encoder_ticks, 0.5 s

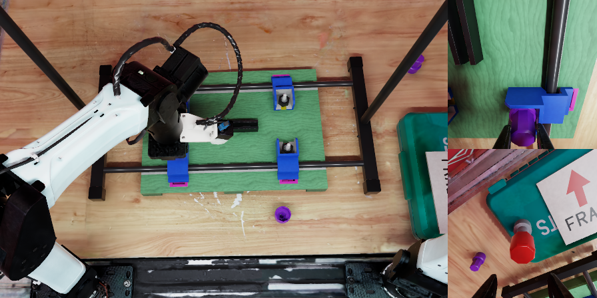R joints -24 104 99 -86 0 95, 299 -448 174, 0 0 -100, -86 51 0, 49. L joints -36 100 76 -64 1 54, 259 119 88, 0 -3 -100, -100 -1 0, 21. Camera -7 3 846, 32 3 -95, -1 -100 -3
1770,3228,3173,1072,2046,3127,49,1640,3188,2909,1315,2054,2667,21

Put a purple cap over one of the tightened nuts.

1770,3228,3173,1072,2046,3127,50,1639,3194,2877,1349,2049,2667,10
